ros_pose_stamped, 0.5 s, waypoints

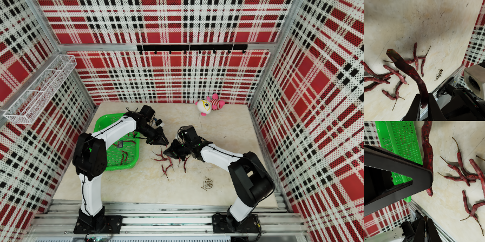R 293 11 130, 14 82 -55, -16 -53 -83, 2. L 356 16 123, -12 -68 -72, 0 -73 69, 8. Camera -127 -70 878, 64 0 -77, 0 -100 0
right_pose: {position: {x: 0.2928, y: 0.0105, z: 0.1297}, orientation: {x: -0.875, y: 0.102, z: -0.025, w: 0.473}}
right_gripper: {position: 0.0023}
left_pose: {position: {x: 0.3559, y: 0.0163, z: 0.1229}, orientation: {x: 0.928, y: -0.022, z: -0.054, w: 0.368}}
left_gripper: {position: 0.0085}

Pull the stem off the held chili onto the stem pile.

right_pose: {position: {x: 0.2020, y: -0.1637, z: 0.0929}, orientation: {x: -0.939, y: 0.001, z: 0.001, w: 0.345}}
right_gripper: {position: 0.0003}
left_pose: {position: {x: 0.3330, y: 0.2124, z: 0.1424}, orientation: {x: 0.985, y: -0.012, z: -0.011, w: 0.169}}
left_gripper: {position: 0.0051}
